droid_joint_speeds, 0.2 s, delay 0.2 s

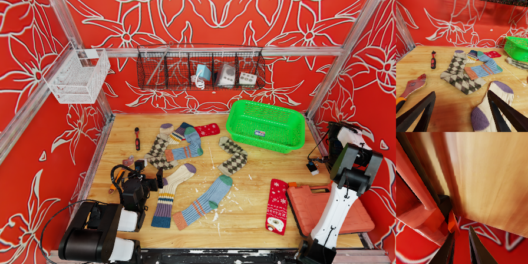R joints -26 136 112 -84 23 -109, 318 -535 35, -42 -22 -88, 91 -12 -40, 21. L joints -4 81 5 61 2 -3, 331 275 90, 96 -10 -25, -9 -99 7, 92. Camera -133 65 875, 65 1 -76, 0 -100 -1

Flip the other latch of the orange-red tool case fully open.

[0.00, 0.01, 0.00, 0.00, 0.01, 0.00, 0.78, 0.00, 0.00, 0.00, 0.00, 0.00, 0.00, 0.00]
